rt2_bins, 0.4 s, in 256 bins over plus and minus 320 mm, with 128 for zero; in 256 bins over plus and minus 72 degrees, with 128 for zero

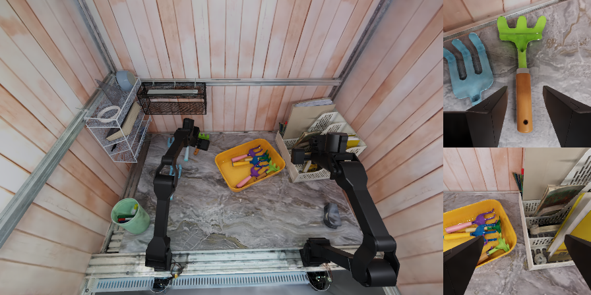R 349 -306 293, 79 1 -62, 1 -100 0, 86. L 601 199 60, 51 -19 -84, -34 -94 0, 38. Camera -111 67 892, 63 -2 -77, -2 -100 0

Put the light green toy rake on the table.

0 128 128 128 128 128 128 0 129 128 137 128 127 128 144
